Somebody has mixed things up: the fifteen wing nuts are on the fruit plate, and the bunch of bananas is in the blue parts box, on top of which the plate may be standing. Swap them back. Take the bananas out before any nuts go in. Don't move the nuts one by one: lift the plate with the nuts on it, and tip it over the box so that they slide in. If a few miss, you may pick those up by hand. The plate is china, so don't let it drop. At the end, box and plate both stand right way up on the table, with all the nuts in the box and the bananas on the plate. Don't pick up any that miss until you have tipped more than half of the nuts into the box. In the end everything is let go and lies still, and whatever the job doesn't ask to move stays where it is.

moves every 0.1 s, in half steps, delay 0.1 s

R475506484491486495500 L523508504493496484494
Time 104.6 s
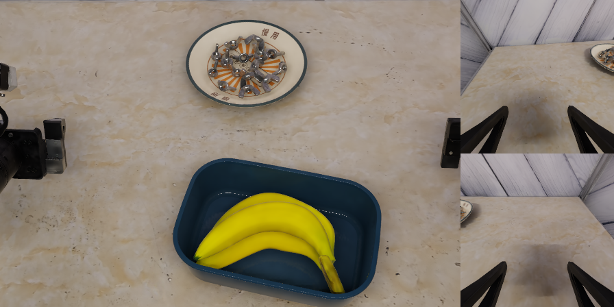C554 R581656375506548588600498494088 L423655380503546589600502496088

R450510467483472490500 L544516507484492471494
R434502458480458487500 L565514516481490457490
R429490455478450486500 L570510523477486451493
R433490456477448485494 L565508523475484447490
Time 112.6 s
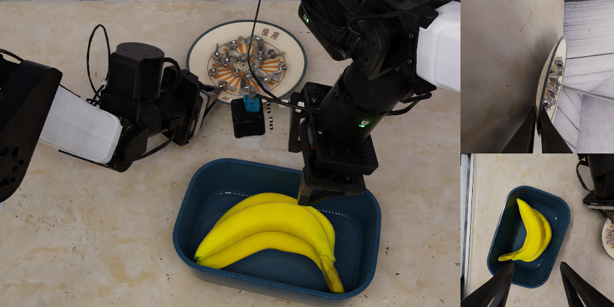C554 R513641346462593499492497600067 L487672405558547567530412537004

R447516521524508514500
R453522515521506512500
R459528516518506512500
R473544508514504508500
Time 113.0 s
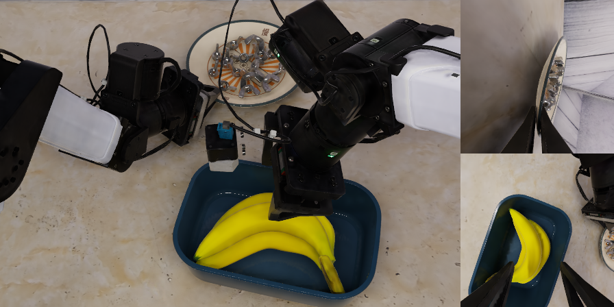C554 R506648346459591507493489599067 L487672405558547567530412537004

R481544505508502507500
R486526513508502507500
R488524516506502506500
R492530514505502503500
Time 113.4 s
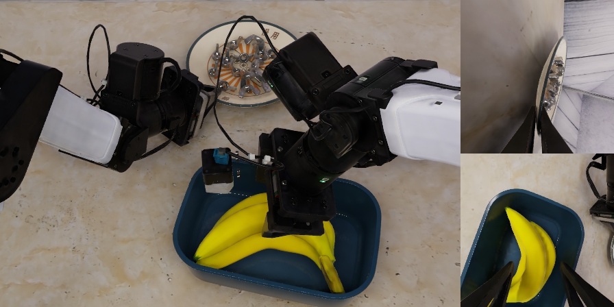C554 R504655345458590509493486599067 L487672405558547567530412537004

R495536509
R497536505
R495524509
R495518509502504501500
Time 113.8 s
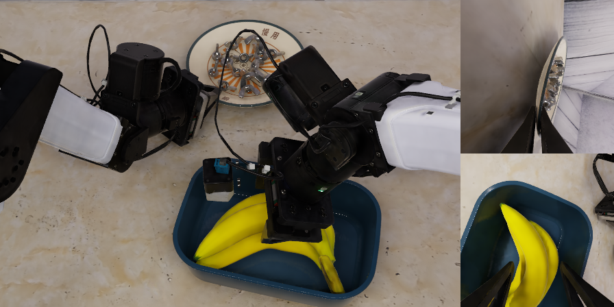C554 R504660345458590510493486599067 L487672405558547567530412537004

R496518507500504500500
R499522502
R502526501497502498500
R503526499
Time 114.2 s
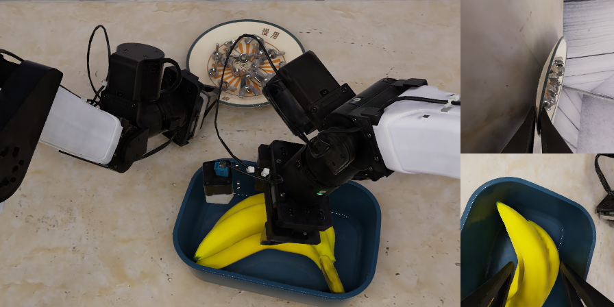C554 R504661345458590510493486599067 L487672405558547567530412536004

R499520502
R499514502
R497508505
R497508505
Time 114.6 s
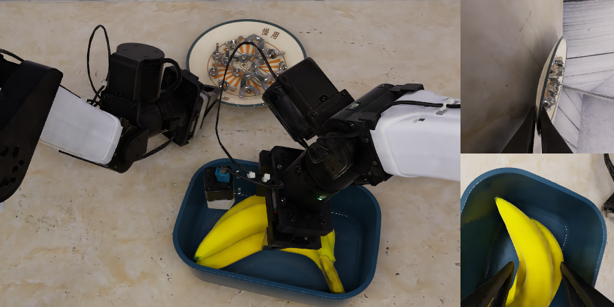C554 R505663344458590509493487599067 L487672405558547567530412536004

R498508503
R498508503
R498506503
R499506502
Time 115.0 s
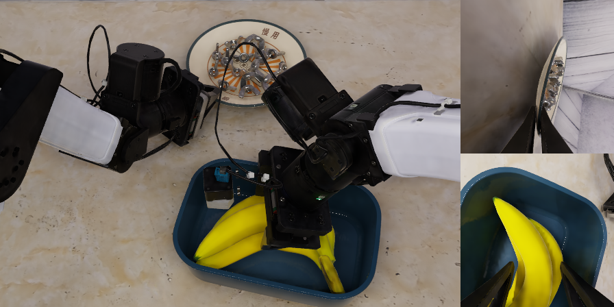C554 R504664345458590509493487599067 L487672405558547567530412536004

hold
hold
hold
hold
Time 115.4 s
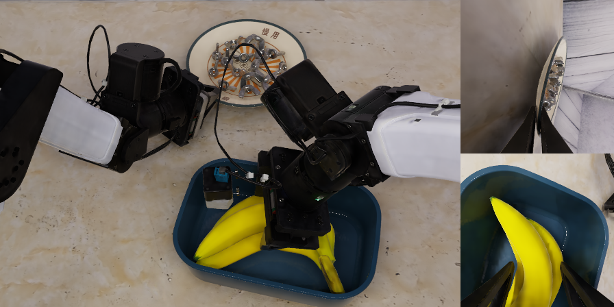C554 R504664345458590510494487599067 L487672405558547567530412536004

R505502496497500498460
R507504492496500495460 L501500498
R506478494497500498460 L505450507513502493496
R506454494496500495467 L510402515526502487496
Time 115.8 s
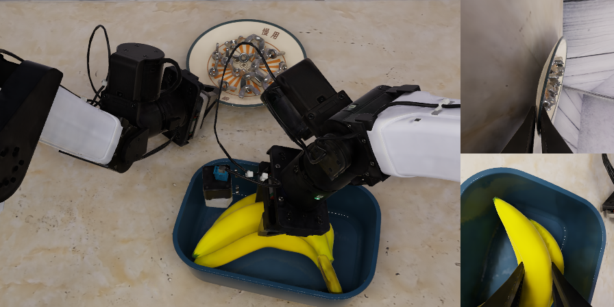C554 R504664345458590510494486599033 L487672405558547567530412536004

R505442496497500496468 L511372518529504484496
R499430502500500500468 L513344521532504484496
R499440502 L517346523532504484496
R500452500 L520348525534504480496
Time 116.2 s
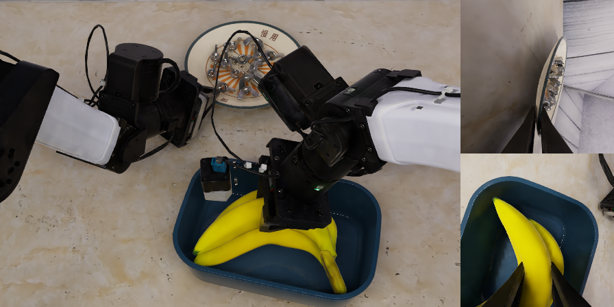C554 R504660345460591507494490599033 L486671404557549566532413537004

R500460500 L520352530537504479496
R499464502 L522352531538504478496
R497462505507500504490 L522352531538504478496
R494462506507500504490 L522352531538504478496
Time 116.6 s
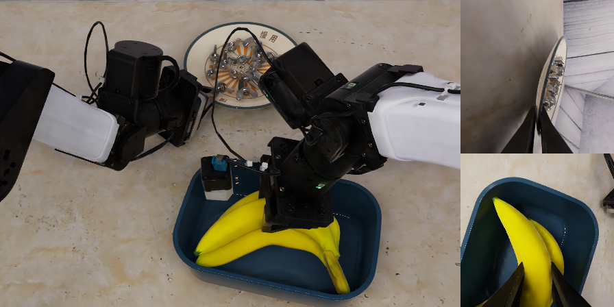C554 R505659344461592506494491599033 L486671404556550566533413537004

R496466507507500504490 L521354532538502478496
R495476504 L523358533538502478496
R499478502 L525332537544504474496
R500488500 L523344536543504476496
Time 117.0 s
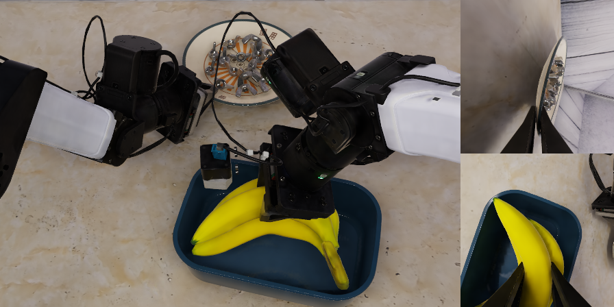C554 R504654345459591509494488599033 L486667404556549566532413537004

R498486499 L523360533540504479496
R497468501 L521356528535504483496
R497448501 L517344523529502484496
R496454503 L515358522527502485496
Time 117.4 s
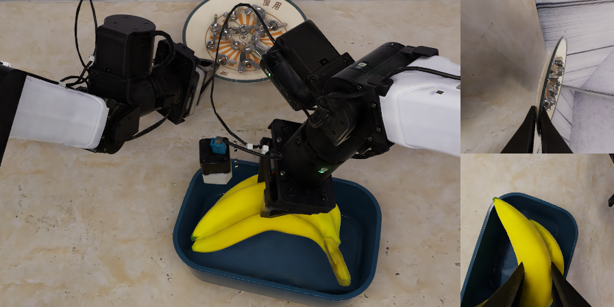C554 R504651345460591508494488599033 L487656405558543569530410532004

R498448499 L509354512529504484496
R501450494497498498490 L506362501530504487496
R529458498497500498490 L500382470525508491496
R556470502498502499490 L495400447524510495496
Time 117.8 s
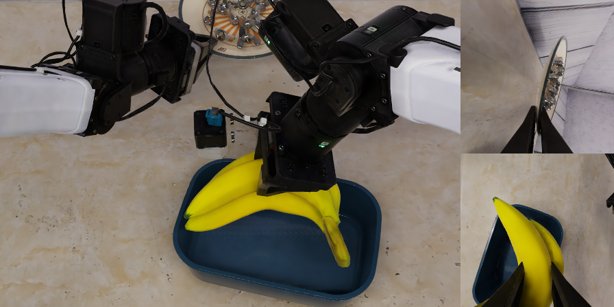C554 R503641347458590510495486599033 L486643404559540570528408529004

R562492496 L493424450523510497496
R576504499497504498490 L494442449519510499496
R578514496494504499490 L493454448518510501496
R579518494494504499490 L491458442516510500496
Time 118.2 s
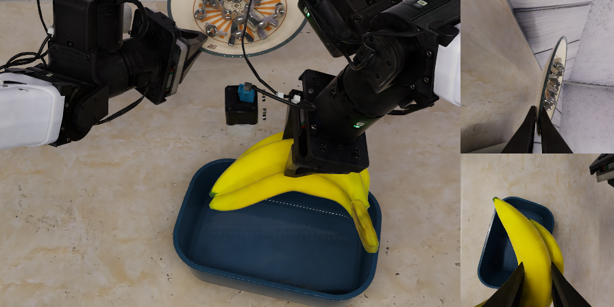C554 R513636348459590514499485599033 L484634394561539569530408525004

R582514500496506500490 L488460436515510502496
R581510499496504503490 L490460437516512500496
R579512498495504502490 L491464438515510502496
R581512499495506502490 L492472436513512501496
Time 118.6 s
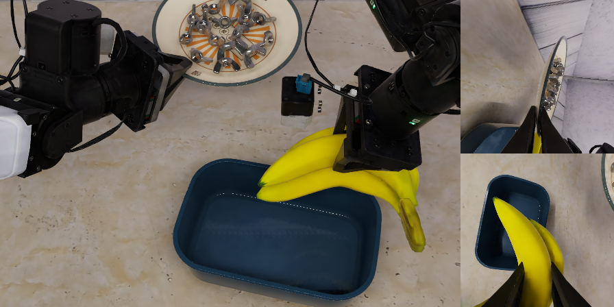C554 R527636350460590517507485599033 L479633381561543567534410526004

R581514499495506502490 L491482435511512501496
R579514498495506502490 L491488435510512503496
R550514493 L490494432508512502496
R518516489495496504490 L489494430508512502496
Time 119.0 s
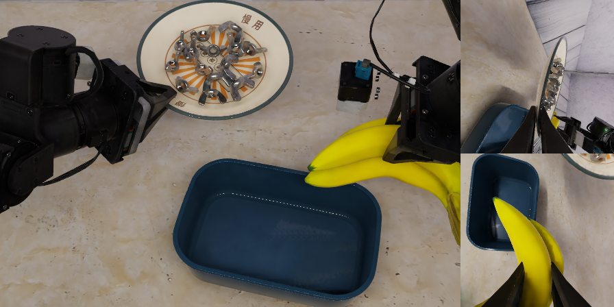C554 R542635353462590520516485598033 L475633369562546564538411527004

R499516486495492504490 L491496433508512502496
R493516484494492503490 L491494433508512502496
R492514489495494504490 L492494436508512502496
R494514490495494504490 L494494442506510501496
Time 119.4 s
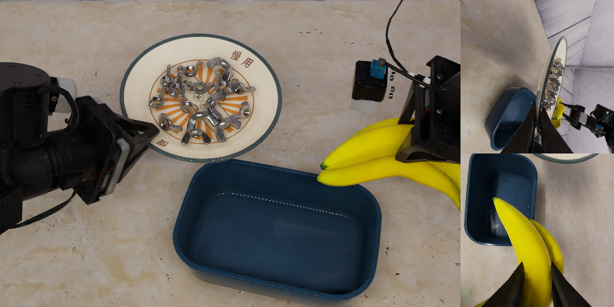C554 R544635352462590520515485598033 L470635354562549561542413526004

R494514490496496503490 L500494463507510499496
R496508495 L504492472507510499496
R497504501 L505492480508508498496
L505490480508508498496
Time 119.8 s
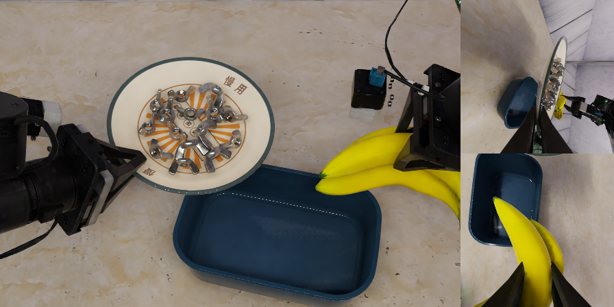C554 R543637351461590517514487598033 L467635346562551560545414526004

L507488483509508496496
L508486491509508496496
L510488494509506496496
L511488497509508496496
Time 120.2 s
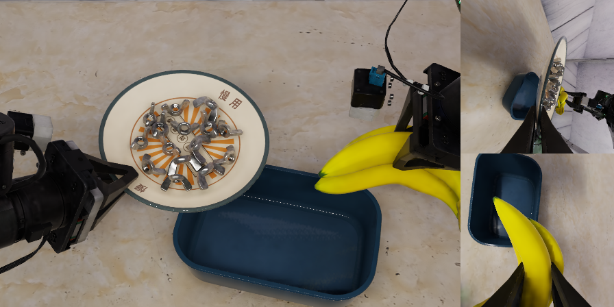C554 R543637351461590518514487598033 L466635342562551559545415525004

L511486497509508496496
L510486499509506496496
L511484501509506496496
L514486508509506496496
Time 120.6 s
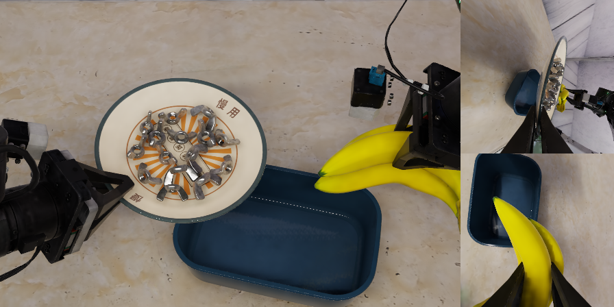C554 R543637351460590518514486598033 L465635339563551559546415525004

L516486512509506496496
L517486514509506496496
L516486516510506494496
L515484518510504494496
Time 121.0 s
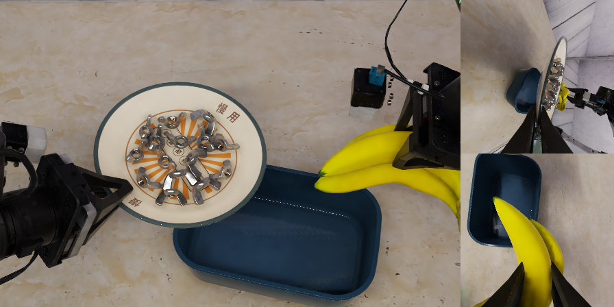C554 R543637351460590518514486598033 L465635338563552558547415525004

L515482518510504494496
L514480517511504492496
L513474514513504493496
L511472513513502493496
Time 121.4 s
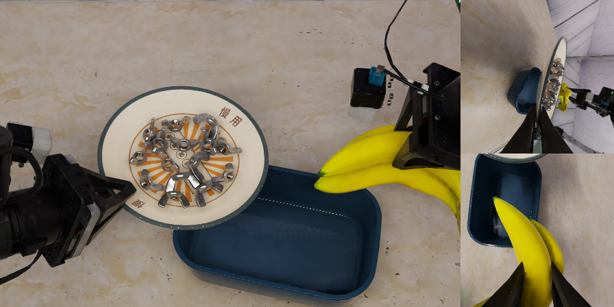C554 R543637351460590518514486598033 L466637339563552557547416526004

L508474511512502495496
L504482509509500496496
L502488505
L501494503
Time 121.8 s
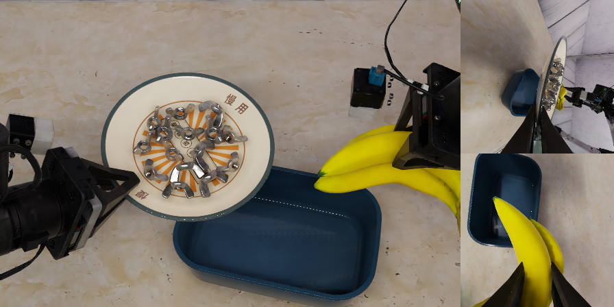C554 R543637351460590518514486598033 L467634340565548559545413520004

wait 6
L497502501
L497502501
L497502501
L497502501
hold
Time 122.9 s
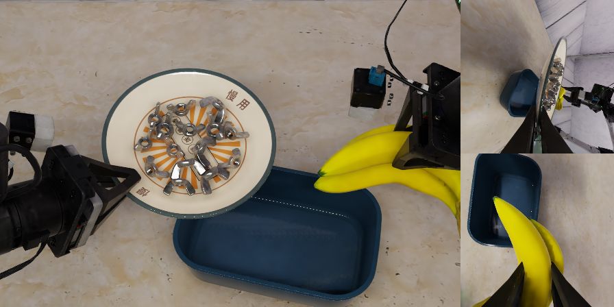C554 R543637351460590518514486598033 L467633340566547559545413519004

hold
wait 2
L496520500498494515496
L493538501498490533496
L498550499502490538496
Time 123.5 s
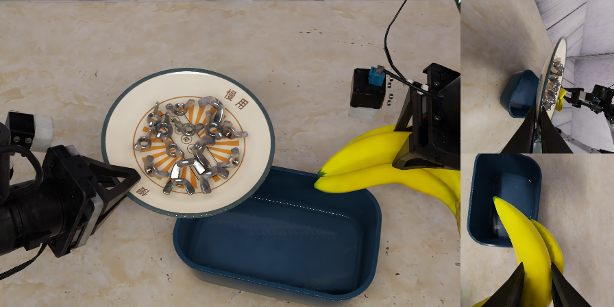C554 R543637351461590518514486598033 L468634340564548560547414520004

L498556503508492539496
L493548505510494535496
L489544508513494535496
L490534506512494532496
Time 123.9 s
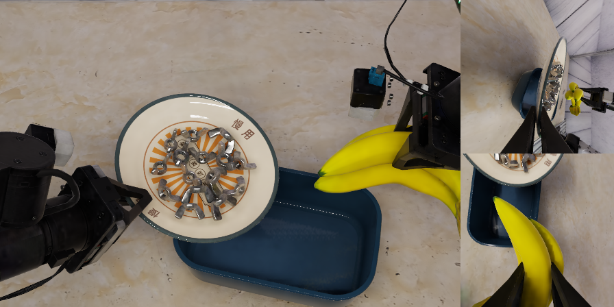C554 R543637351461590518514486598033 L469641338555558561560423519004

L494526503512494532496
L499508502511496529496
L503496504511496529496
L499484506511494529496
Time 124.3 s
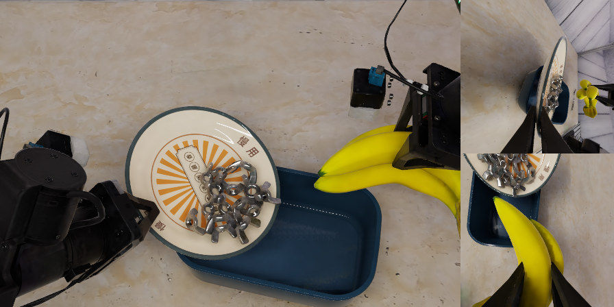C554 R543637351461590518514486598033 L471645336549562562571431514004

L500472509514492528496
L500460512517490528496
L499460513517490528496
L496466511515488531496
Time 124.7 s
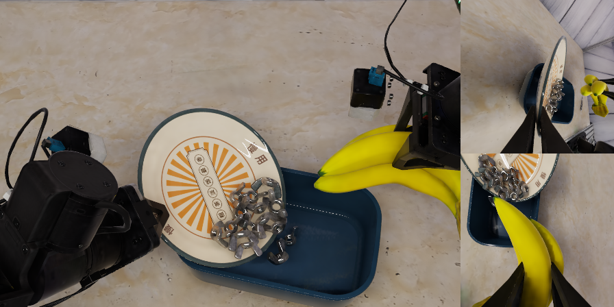C554 R543637351461590518514486598033 L474642335543564564578438508004

L488474509513486535496
L485480506512486539496
L484482505513486542496
L477484503516482553496
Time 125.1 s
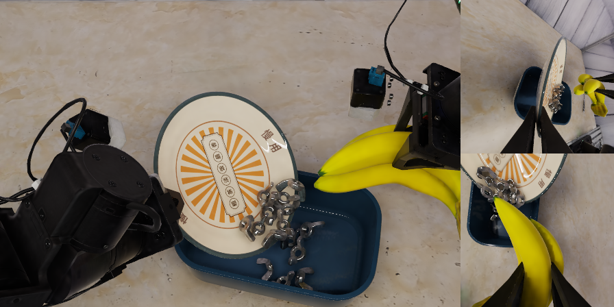C554 R543637351461590518514486598033 L480634335538562569584446503004

L469488503519478561496
L466494499518478570496
L463500496518478574496
L465506492518480579496
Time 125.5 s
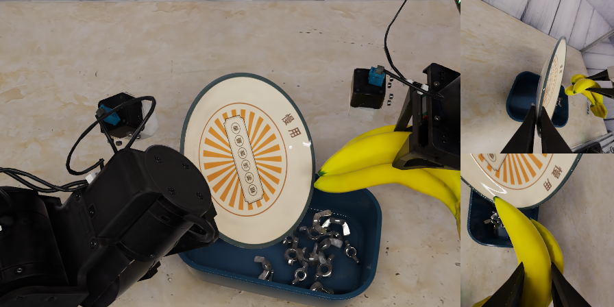C554 R543637351461590518514486598033 L486627334531560574590456499004

L464510491518482579496
L455514495517482572496
L447516500516482566496
L443516503516484562496
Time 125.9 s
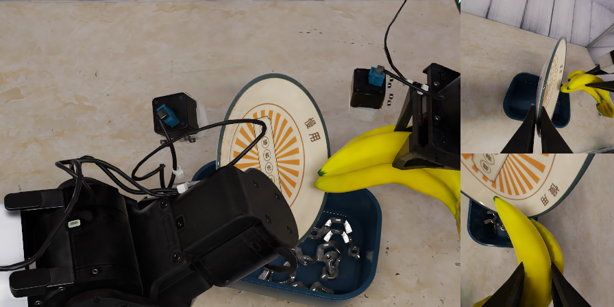C554 R543637351461590518514486598033 L493624331521560577596471497004

L443514503515486559496
L446516502514488556496
L445514504515488554496
L444514505516488553496
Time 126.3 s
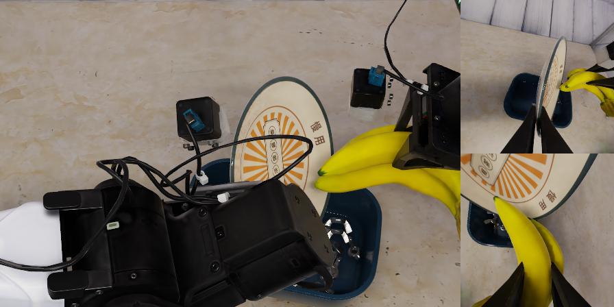C554 R543637351461590518514486598033 L496624330516559579597477497004

L444514505516488553496
L444512505516488553496
L441512508515488552496
L435514509514488549496
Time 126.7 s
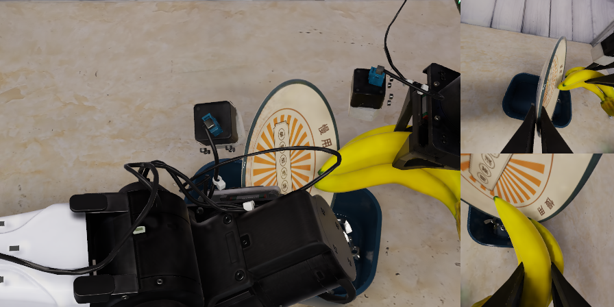C554 R543637351461590518514486598033 L499624329515559580598481496004

L430514511514488549496
L429514513515488547496
L430514511515488547496
L431514512515488547496
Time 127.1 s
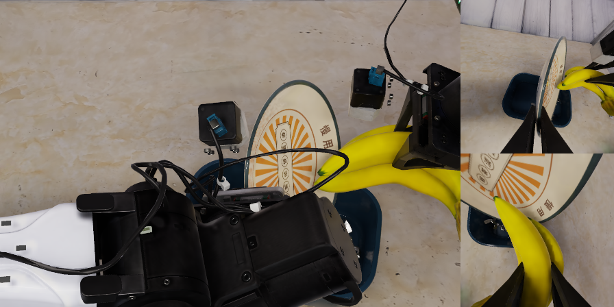C554 R543637351461590518514486598033 L499624329514559580598482497004

L432514510513488546496
L438510509510490540496
L444502505509492533496
L452498503508494527496
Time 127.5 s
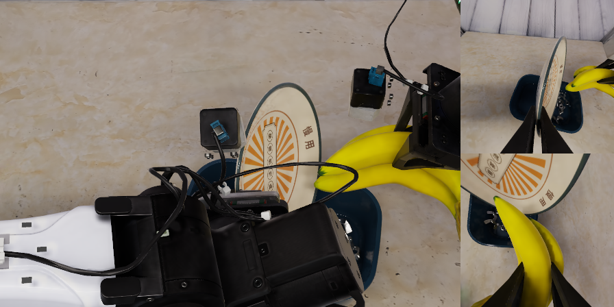C554 R543637351461590518514486598033 L495625330506557582600491499004

L461500501505496524496
L470502500501498519496
L479504497499500513496
L486504497497500510496
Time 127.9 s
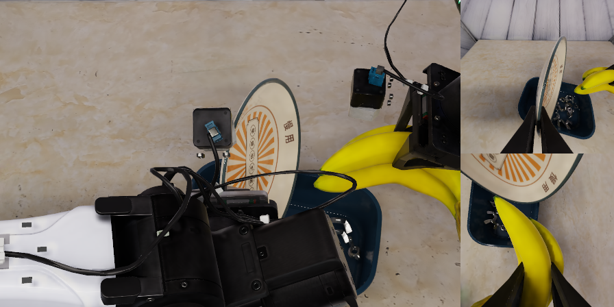C554 R543637351461590518514486598033 L491625331499554584600499501004

L492504498499500506496
L494502499
hold
hold
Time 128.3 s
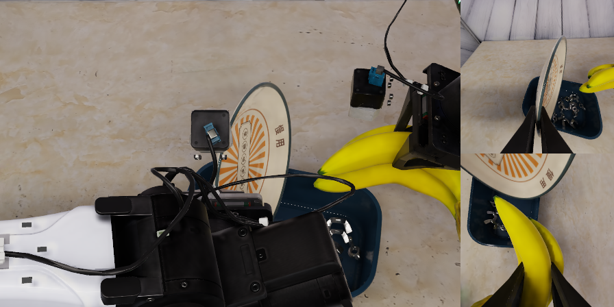C554 R543637351461590518514486598033 L490625330498555584600502501004

hold
L513492521493506484496
L527482542485510469496
L526474560478510453496
L520470566476512445496
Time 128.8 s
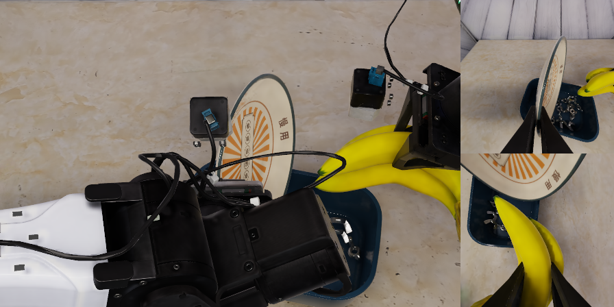C554 R543637351461590518514487598033 L490624334500557582600496502004

L524470559473516441496
L533472555472518439496
L542474556474520435496
L550466558476522432496
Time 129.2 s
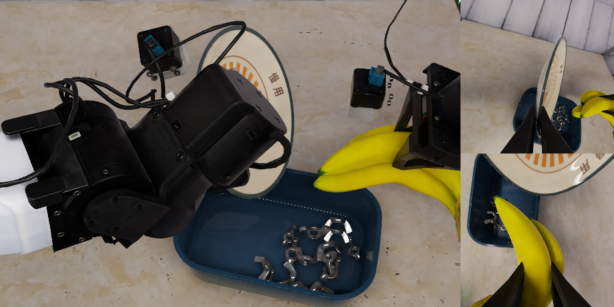C554 R543637351461590518514487598033 L486620347510564576596475508004

L557464562482522426496
L564462566489524421496
L568474570493524418496
L570494571496524417496
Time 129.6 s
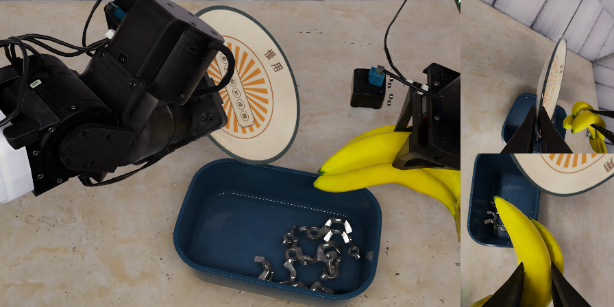C554 R543637351461590518514487598033 L484621358524568570587454515004

L569498548499526436496
L569512541501526441496
L568510543504526440496
L565506548505526438496
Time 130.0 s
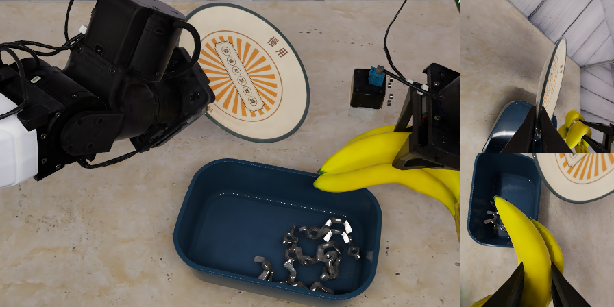C554 R543637351461590518514487598033 L486630367538566565575437520004

L554512555506522439496
L553512553506522439496
L555508549509524439496
L555508549509526439496
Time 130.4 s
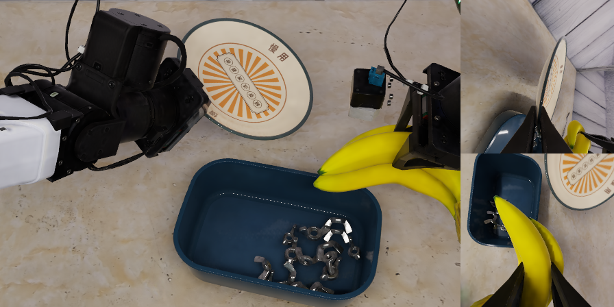C554 R543637351461590518514487598033 L485641374544564563565429526004

L552506547510526441496
L550506546510526441496
L550482530514526451496
L547484526516526451496
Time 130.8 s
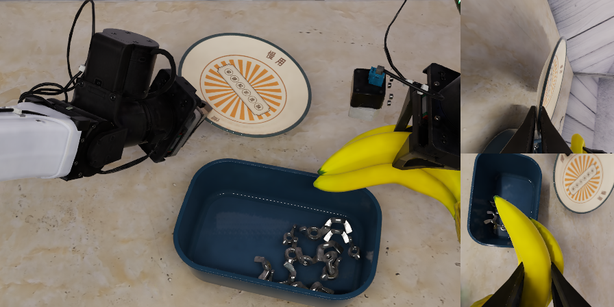C554 R543637351461590518514487598033 L484656383553560560552421534004

L544490527515526453496
L540506534513524452496
L535500524512524458496
L536494513515524465496
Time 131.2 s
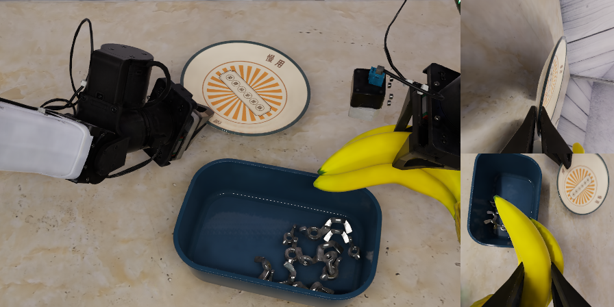C554 R543637351461590518514487598033 L484664387557557559544418537004

L542476507519526470496
L541478505520526472496
L537480500518526476496
L533486494514524478496
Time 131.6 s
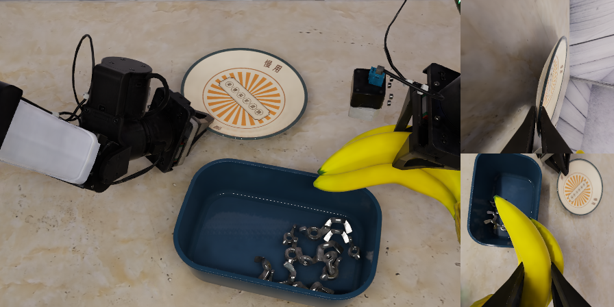C554 R543637351461590518514487598033 L484669389559554559539416537004

L531490490512524482496
L530494487510524483496
L528498483509524484496
L527502481506524485496
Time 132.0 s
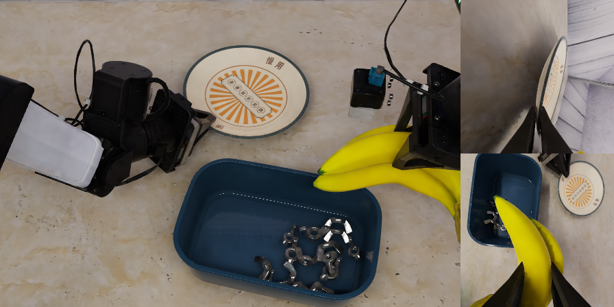C554 R543637351461590518514487598033 L485670391561551561538414535004

L525508480505524487496
L524512477504524489496
L523512476501524489496
L521512475501524489496
